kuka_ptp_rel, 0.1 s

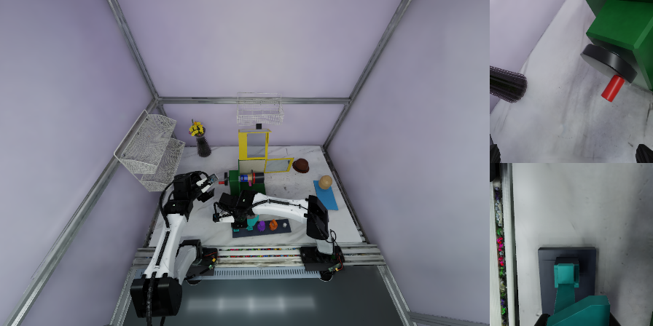R joints 71 117 101 -64 -3 -23, 128 111 108, -1 18 -98, 100 8 0, 32. L joints 2 50 41 -25 20 54, 297 258 213, 78 -31 -53, -61 -58 -55, 93. Camera -126 80 892, 62 -2 -78, -2 -100 1

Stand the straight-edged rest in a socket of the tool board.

R: PTP_REL {A1 -0.05, A2 0.12, A3 -0.87, A4 1.00, A5 -0.01, A6 -0.05}
R: GRIP(21.9)
L: GRIP(94.0)
